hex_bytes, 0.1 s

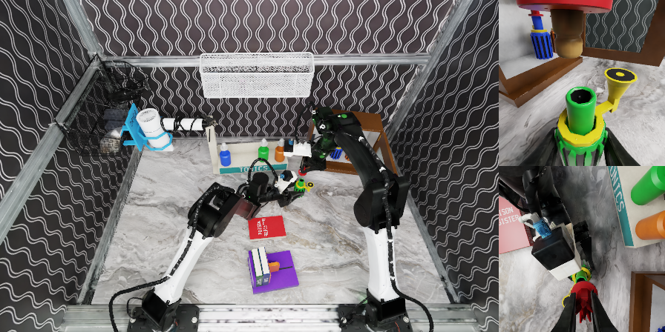R 187 729 569, -36 93 6, 15 0 99, 15. L 183 852 564, 95 15 29, 29 -1 -96, 46. Camera 888, -1 78 62, 100 1 0

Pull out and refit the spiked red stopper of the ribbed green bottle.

77D84E7C07E182F85AFFF8217EE7F98008008006A9
